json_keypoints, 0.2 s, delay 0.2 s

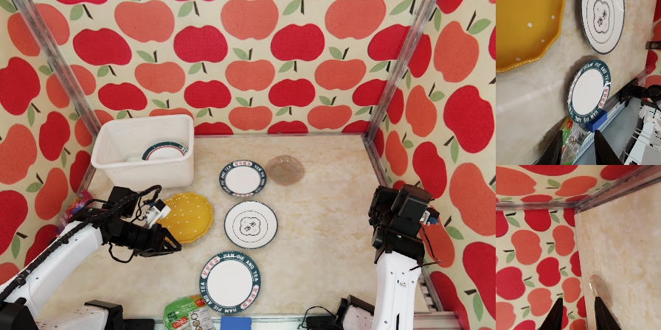R 288 -413 220, 86 -22 -46, -45 11 -89, 32. L 183 153 126, 3 -69 -72, -9 -72 69, 33. Camera -140 -54 858, 64 0 -76, -1 -100 -1
{"right": {"points": [184.6, -386.3, 275.4, 299.5, -415.5, 243.3, 276.2, -409.6, 197.0]}, "left": {"points": [178.7, 236.1, 213.1, 180.5, 134.2, 144.5, 185.4, 172.2, 108.4]}}

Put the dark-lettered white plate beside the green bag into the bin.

{"right": {"points": [184.8, -386.3, 275.7, 299.8, -415.5, 243.6, 276.1, -409.6, 196.8]}, "left": {"points": [148.5, 216.0, 174.2, 143.3, 115.6, 103.4, 146.4, 154.9, 67.5]}}
